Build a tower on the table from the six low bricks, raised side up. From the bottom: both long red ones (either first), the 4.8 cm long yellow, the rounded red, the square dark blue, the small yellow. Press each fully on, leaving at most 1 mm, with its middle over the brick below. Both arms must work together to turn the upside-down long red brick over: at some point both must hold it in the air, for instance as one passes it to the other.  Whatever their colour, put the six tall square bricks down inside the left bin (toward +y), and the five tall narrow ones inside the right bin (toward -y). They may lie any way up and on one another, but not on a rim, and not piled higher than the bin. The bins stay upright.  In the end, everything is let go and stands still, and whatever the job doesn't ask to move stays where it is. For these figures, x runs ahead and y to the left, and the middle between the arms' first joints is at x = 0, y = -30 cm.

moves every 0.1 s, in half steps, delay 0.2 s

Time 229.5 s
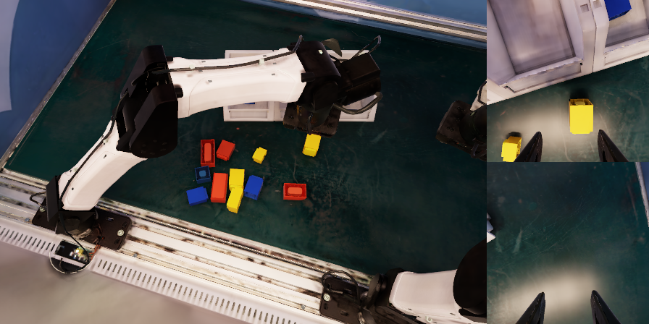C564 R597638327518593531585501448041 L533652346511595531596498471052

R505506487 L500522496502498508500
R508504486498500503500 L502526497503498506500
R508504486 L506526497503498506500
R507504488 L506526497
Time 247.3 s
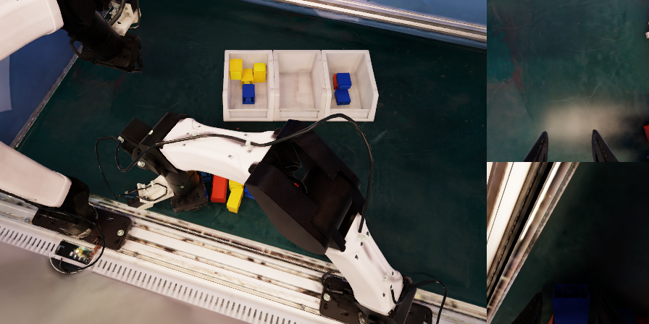C564 R467670310501600499472501596046 L434637376510594532596500471041

R502514501
R502512501498500499460
R501508503500500500460
R503504502501500498470
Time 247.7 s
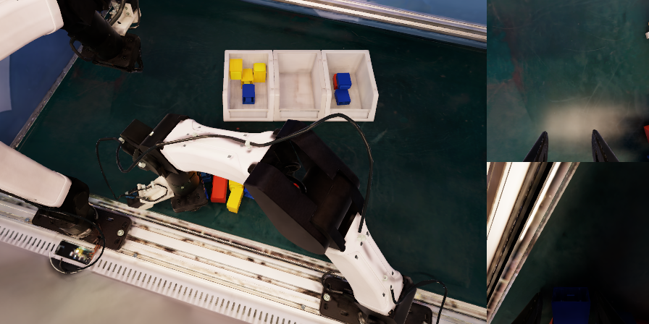C564 R467672310501600499472501596031 L434637376510594532596500471041

R504500500501500498470
R507486499499500497470
R508472498
R508434498
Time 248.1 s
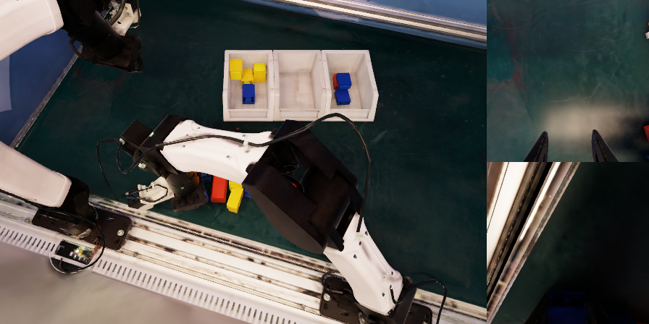C564 R467672310501600499472501596031 L434637376510594532596500471041

R505396499
R517364514503510499490
R532346525505520503490
R561374535506532501490
R581408548506542501490
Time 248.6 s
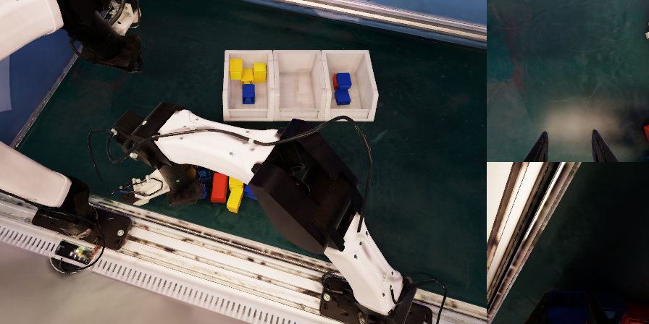C564 R467661311502600498473502596031 L434637376510594532596500471041

R571442541504538500490
R571464541505540499490
R571470541507542499490
R558466535508536502490
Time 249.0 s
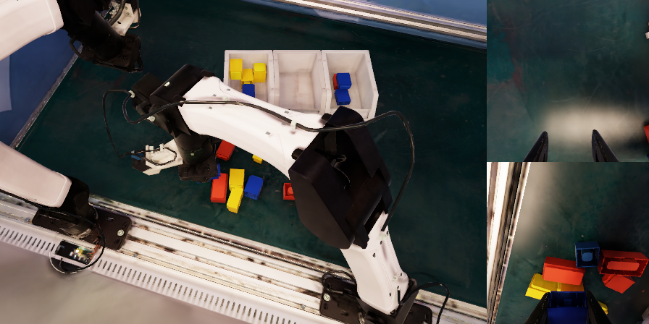C564 R477653319501600498492502600031 L434637376510594532596500471041

R558458547513540505490
R561456558517542507490
R555460550515538506490
R559462554515540506490
